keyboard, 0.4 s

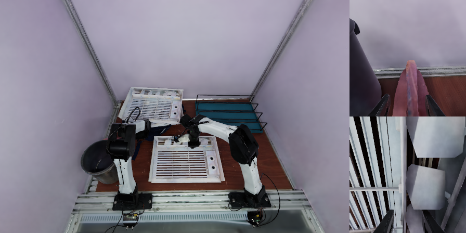R 101 817 429, -2 100 2, -1 -2 100, 35. L -360 757 446, -96 29 1, 2 4 100, 42. Camera 861, -1 78 63, 100 1 0

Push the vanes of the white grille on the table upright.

R> a1 L> d1 w1
